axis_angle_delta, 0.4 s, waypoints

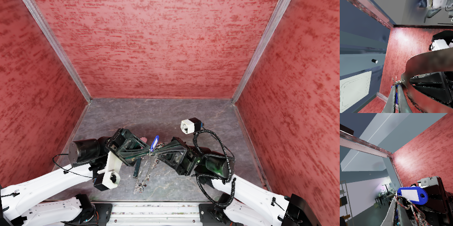R 94 -34 456, -20 79 58, 79 48 -38, 2. L 101 -3 463, -30 -83 48, -22 -43 -88, 2. Camera -53 -61 798, 64 -1 -77, 0 -100 1

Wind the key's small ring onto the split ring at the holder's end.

right position: 0.8 0.5 -0.5; rotation: -0.41 0.82 -0.39 2.1; gripper: 0.0
left position: -0.5 -0.3 0.2; rotation: 0.38 0.92 0.07 0.4; gripper: 0.0
